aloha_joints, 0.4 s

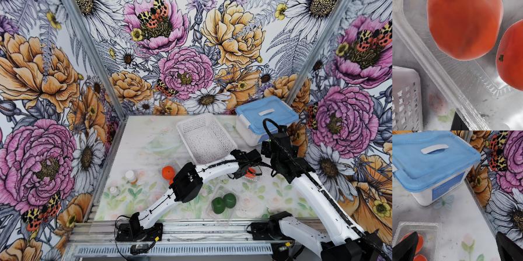R joints 15 59 55 -36 37 11, 305 -333 251, 74 -44 -51, -37 -90 23, 94. L joints -63 145 131 -62 -19 4, 297 -160 48, 41 -6 -91, -83 -44 -34, 0. Camera -133 58 886, 64 -1 -77, -1 -100 1
[-1.099, 2.523, 2.293, -1.081, -0.328, 0.071, 0.00, 0.255, 1.036, 0.954, -0.627, 0.648, 0.195, 1.00]

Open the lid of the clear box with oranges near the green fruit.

[-1.131, 2.597, 2.407, -1.184, -0.347, 0.032, 0.00, 0.255, 1.036, 0.954, -0.626, 0.647, 0.195, 1.00]
